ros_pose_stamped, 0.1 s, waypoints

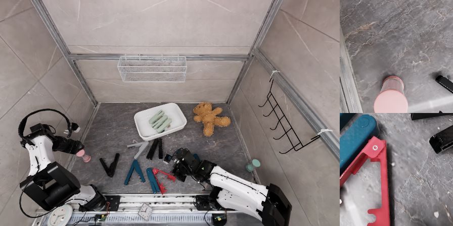R 144 -84 92, 25 54 -80, 90 -43 -2, 29. L 252 459 166, 39 -10 -91, -25 -97 0, 67. Camera -114 -56 884, 65 -1 -76, -1 -100 1
right_pose: {position: {x: 0.1442, y: -0.0839, z: 0.0917}, orientation: {x: -0.804, y: -0.504, z: -0.262, w: 0.174}}
right_gripper: {position: 0.0295}
left_pose: {position: {x: 0.2521, y: 0.4585, z: 0.1656}, orientation: {x: 0.971, y: -0.122, z: 0.206, w: 0.025}}
left_gripper: {position: 0.0667}

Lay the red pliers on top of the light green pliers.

right_pose: {position: {x: 0.1403, y: -0.0665, z: 0.0768}, orientation: {x: -0.791, y: -0.516, z: -0.276, w: 0.182}}
right_gripper: {position: 0.0292}
left_pose: {position: {x: 0.2347, y: 0.4626, z: 0.1662}, orientation: {x: 0.967, y: -0.137, z: 0.211, w: 0.033}}
